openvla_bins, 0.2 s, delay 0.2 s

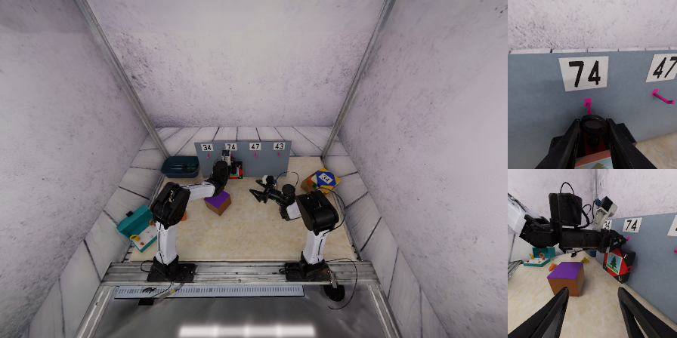R 6 91 873, -89 -36 29, 46 -63 63, 64. L -133 -56 979, 17 -63 76, 99 11 -13, 33. Camera 893, 0 -66 -75

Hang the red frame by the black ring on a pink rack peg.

128 128 128 128 128 128 190 128 125 131 128 128 127 0
